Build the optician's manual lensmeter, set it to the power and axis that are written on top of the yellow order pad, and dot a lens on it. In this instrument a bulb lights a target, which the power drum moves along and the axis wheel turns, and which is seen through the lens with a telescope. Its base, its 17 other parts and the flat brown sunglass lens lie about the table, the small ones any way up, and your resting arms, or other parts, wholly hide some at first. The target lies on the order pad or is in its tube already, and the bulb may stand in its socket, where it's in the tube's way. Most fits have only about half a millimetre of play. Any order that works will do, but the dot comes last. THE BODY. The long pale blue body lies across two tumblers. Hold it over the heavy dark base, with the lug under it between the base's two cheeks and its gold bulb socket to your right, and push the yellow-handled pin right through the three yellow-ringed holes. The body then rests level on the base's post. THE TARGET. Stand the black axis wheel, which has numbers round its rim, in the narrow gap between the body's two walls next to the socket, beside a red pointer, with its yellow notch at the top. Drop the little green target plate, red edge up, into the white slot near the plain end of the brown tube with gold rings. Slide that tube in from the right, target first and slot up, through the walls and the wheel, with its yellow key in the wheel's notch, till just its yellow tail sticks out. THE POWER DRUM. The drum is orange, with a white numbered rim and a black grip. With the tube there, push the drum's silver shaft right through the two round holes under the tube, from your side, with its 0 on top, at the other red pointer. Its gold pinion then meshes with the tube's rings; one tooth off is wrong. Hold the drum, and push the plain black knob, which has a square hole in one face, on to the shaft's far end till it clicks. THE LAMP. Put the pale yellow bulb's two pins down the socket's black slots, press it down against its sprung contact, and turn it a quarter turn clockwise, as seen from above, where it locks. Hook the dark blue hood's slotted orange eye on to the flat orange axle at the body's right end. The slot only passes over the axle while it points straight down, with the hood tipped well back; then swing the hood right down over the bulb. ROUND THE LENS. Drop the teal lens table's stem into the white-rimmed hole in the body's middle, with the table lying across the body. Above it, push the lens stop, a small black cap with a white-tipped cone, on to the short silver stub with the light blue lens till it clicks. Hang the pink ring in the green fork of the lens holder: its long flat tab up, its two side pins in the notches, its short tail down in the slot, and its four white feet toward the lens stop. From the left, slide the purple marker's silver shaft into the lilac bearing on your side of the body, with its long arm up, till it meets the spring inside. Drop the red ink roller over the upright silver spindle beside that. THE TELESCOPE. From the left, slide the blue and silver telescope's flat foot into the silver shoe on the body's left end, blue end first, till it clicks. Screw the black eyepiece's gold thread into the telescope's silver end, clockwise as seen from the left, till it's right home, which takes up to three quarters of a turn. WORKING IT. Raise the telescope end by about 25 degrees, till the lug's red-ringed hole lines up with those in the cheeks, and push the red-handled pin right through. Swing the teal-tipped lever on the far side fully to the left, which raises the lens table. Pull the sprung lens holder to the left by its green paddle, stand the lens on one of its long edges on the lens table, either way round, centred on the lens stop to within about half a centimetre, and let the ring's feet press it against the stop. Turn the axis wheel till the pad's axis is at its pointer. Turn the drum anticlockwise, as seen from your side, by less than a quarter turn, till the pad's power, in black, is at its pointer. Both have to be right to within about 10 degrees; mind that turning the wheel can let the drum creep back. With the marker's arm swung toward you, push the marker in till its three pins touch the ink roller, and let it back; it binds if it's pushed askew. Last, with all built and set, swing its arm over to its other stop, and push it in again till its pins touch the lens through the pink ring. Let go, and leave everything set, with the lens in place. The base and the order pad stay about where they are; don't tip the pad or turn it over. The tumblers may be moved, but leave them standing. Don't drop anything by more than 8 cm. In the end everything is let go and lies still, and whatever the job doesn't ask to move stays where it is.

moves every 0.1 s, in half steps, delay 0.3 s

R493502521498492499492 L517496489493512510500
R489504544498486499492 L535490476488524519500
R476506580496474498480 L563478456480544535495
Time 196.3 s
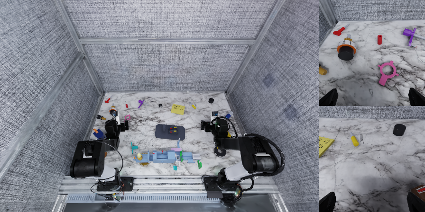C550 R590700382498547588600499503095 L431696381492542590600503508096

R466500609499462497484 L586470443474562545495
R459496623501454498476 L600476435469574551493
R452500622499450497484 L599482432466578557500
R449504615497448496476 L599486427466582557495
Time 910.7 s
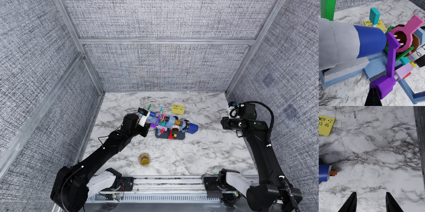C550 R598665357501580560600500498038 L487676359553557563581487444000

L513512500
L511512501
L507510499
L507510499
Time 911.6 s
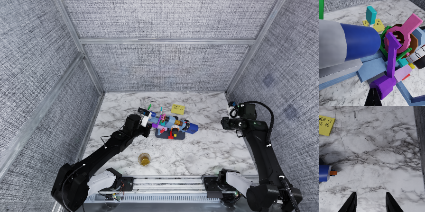C550 R598665357501580560600500498038 L489677359552557563582486444000

L505508494
L505506494
L505506494
L505506494
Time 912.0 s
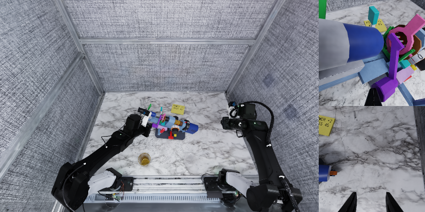C550 R598665357501580560600500498038 L489677360551557564583486446000

L506506492
L508508493
L508508493
L510508494
L511508492
L509508491496506498500
L509508491496506498500
L509508491496506498500
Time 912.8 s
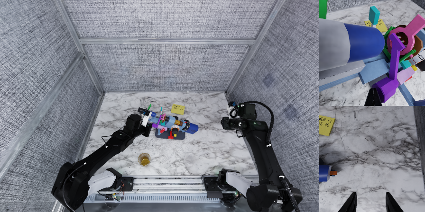C550 R598665357501580560600500498038 L489677360551557564583487446000

L510508489496506498500
L510508489496506500500
L510506489496506500500
L510508489496506500500
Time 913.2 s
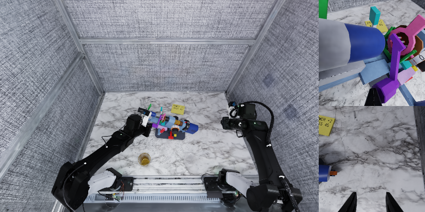C550 R598665357501580560600500498038 L489677360550557565583487446000

L510508489496506500500
L510508489496506500500
L510506489496508500500
L510508489496508500500
L510506489496508498500
L498500490496506500500
L486494493496506500500
L474486493495506502500
L465480493496506503500
L458470494498504504500
